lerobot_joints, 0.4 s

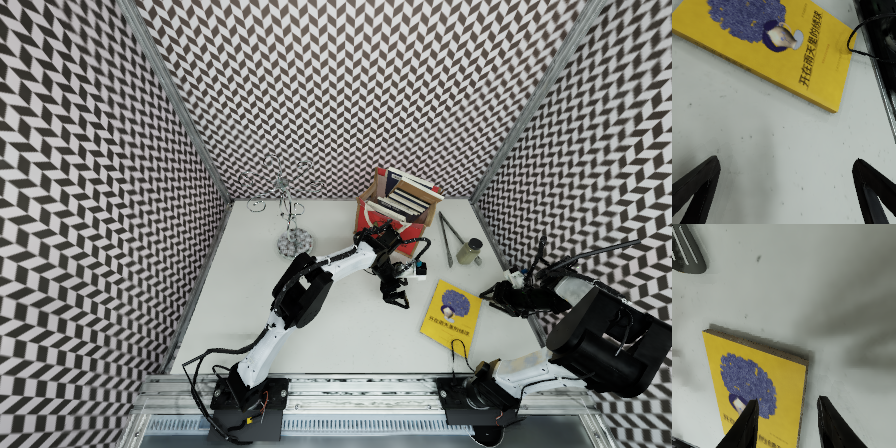R joints -44 93 52 -50 -30 -13, 240 -417 53, 32 37 -87, -43 -77 -48, 39. L joints -48 135 107 -46 44 41, 256 -149 66, -38 -62 -69, -92 21 33, 92. Camera -42 64 796, 63 1 -78, 0 -100 -1
{"right_j1.pos": -43.8, "right_j2.pos": 92.6, "right_j3.pos": 51.8, "right_j4.pos": -50.2, "right_j5.pos": -29.7, "right_j6.pos": -13.3, "right_grip.pos": 42, "left_j1.pos": -47.5, "left_j2.pos": 134.6, "left_j3.pos": 107.4, "left_j4.pos": -45.8, "left_j5.pos": 43.8, "left_j6.pos": 40.6, "left_grip.pos": 99}

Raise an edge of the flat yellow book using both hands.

{"right_j1.pos": -43.5, "right_j2.pos": 96.6, "right_j3.pos": 49.7, "right_j4.pos": -47.6, "right_j5.pos": -29.0, "right_j6.pos": -12.3, "right_grip.pos": 42, "left_j1.pos": -51.0, "left_j2.pos": 150.4, "left_j3.pos": 127.0, "left_j4.pos": -42.9, "left_j5.pos": 47.8, "left_j6.pos": 62.2, "left_grip.pos": 100}
